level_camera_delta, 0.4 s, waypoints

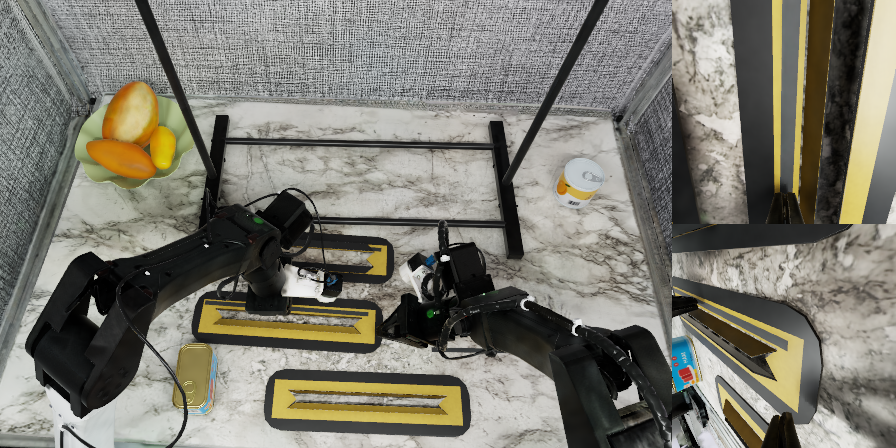R 81 860 293, -71 70 8, 70 71 -3, 0. L -93 870 346, 12 99 -2, -5 -1 -100, 0. Camera 893, 0 87 50, 100 0 0

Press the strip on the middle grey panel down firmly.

R499503500500500500500 L500500502501500500500
